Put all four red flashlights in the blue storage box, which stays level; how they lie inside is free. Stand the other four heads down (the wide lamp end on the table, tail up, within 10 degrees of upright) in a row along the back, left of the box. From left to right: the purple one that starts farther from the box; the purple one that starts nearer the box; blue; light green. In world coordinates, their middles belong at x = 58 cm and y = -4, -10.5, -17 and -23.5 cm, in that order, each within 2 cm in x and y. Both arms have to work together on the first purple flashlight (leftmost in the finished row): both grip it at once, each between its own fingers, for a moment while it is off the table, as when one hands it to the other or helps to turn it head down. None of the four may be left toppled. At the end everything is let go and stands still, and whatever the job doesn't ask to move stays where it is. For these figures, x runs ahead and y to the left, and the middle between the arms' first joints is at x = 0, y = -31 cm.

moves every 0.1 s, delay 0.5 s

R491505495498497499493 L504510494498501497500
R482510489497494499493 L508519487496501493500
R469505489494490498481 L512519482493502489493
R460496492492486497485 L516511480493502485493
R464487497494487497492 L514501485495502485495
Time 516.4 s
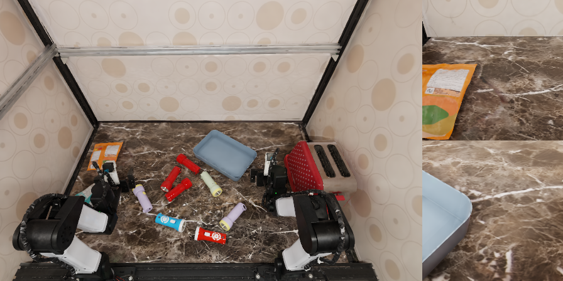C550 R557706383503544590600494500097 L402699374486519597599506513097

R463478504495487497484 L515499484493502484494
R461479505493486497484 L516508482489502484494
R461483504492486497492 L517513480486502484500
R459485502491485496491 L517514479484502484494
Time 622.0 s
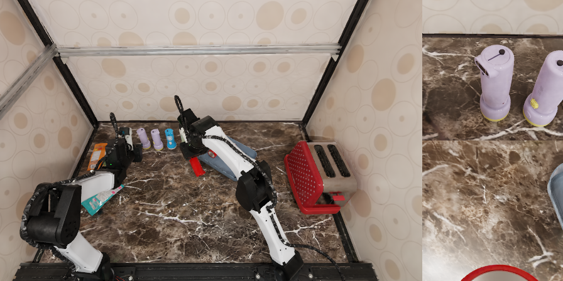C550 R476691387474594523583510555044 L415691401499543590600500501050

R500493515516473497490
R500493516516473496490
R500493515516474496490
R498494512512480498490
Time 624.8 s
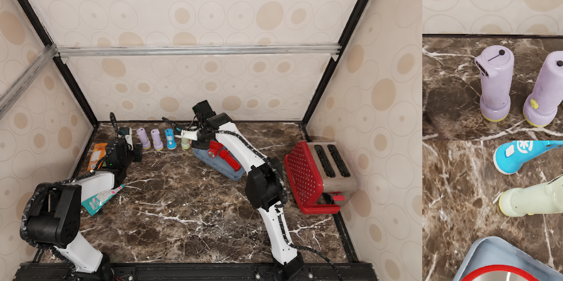C550 R479685401460584537508463593044 L415691401499543590600500501050

R501505517514478491490
R500508517514477490490
R499515518514476489490
R499520518513476488490
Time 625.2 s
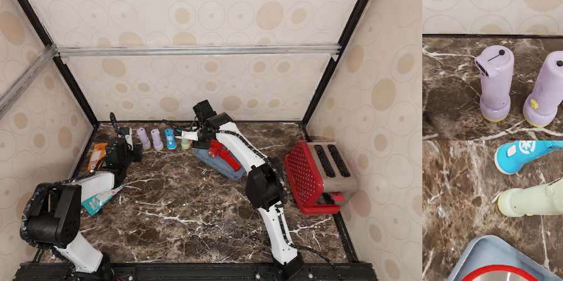C550 R480685401460584537501460592044 L415691401499543590600500501050

R499529518512476488490
R500537517511476487490
R501548514509475486490
R502559511506475484490
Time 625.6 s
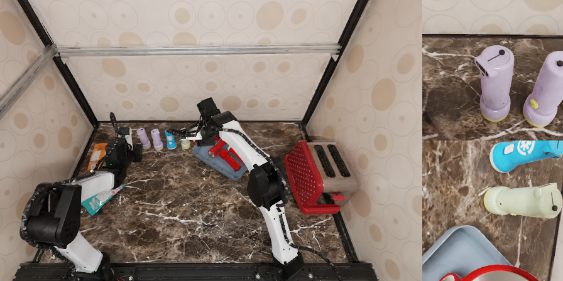C550 R482683404459582540480449583044 L415691401499543590600500501050

R503569509501478484490
R502575508497480485490
R501561504496486489490
R500550503495490492490
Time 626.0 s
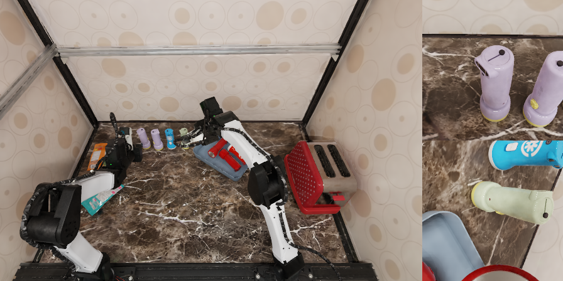C550 R483684409457579543457440568044 L415691401499543590600500501050

R500539501494494494490
R498534501493496495490
R500537500491498494490
R501538498490499494490
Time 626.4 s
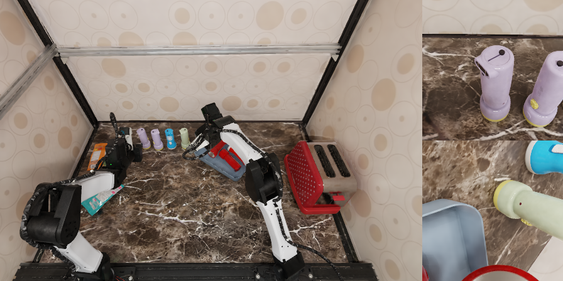C550 R484699411459583537437445554044 L415691401499543590600500501050

R502536496490499495490
R503534494491499495490
R503532493492499496490
R503529494493500496514
